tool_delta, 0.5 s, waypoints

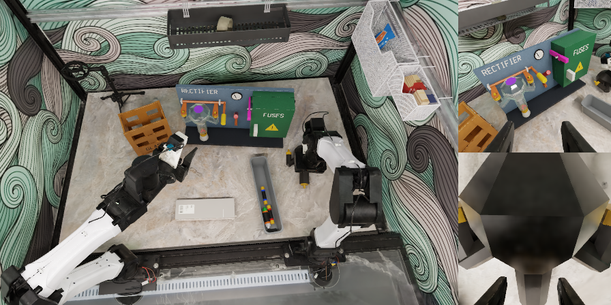R 270 946 413, 1 100 5, 100 -1 -5, 49. L -129 698 378, 47 26 84, 83 17 -52, 49. Camera 992, -1 89 46, 100 1 0

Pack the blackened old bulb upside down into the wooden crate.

R499500514500500500501 L500500500500500500501
